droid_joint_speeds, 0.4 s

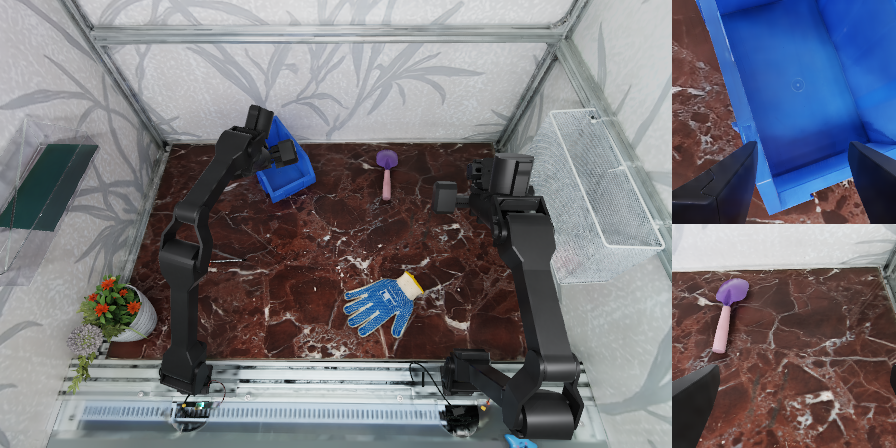R joints -1 69 74 -44 1 1, 350 -312 292, 77 -2 -64, -3 -100 0, 86. L joints -17 129 122 -54 -9 -30, 537 170 149, 51 1 -86, 23 -96 13, 46. Camera -82 -36 908, 49 1 -87, 1 -100 -1

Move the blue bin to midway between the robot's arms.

[0.00, 0.00, 0.00, 0.00, 0.00, 0.00, 0.00, 0.02, 0.15, 0.06, 0.01, -0.39, -0.61, 0.47]
